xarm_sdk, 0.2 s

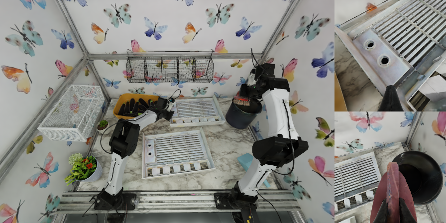R 483 -404 306, 62 -18 -76, -26 -96 2, 17. L 528 18 71, 56 -44 -71, -62 -79 0, 0. Camera -53 42 802, 63 0 -77, -1 -100 0
right.set_servo_cartesian([482.7, -404.4, 306.2, 178.7, -40.4, -14.4])
right.set_gripper_position(148)
left.set_servo_cartesian([527.5, 17.9, 71.4, 179.8, -45.1, -37.9])
left.set_gripper_position(0)

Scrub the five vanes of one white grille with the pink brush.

right.set_servo_cartesian([470.7, -364.1, 322.8, 178.7, -42.4, -16.0])
right.set_gripper_position(0)
left.set_servo_cartesian([524.0, 19.1, 64.6, 179.2, -43.5, -37.5])
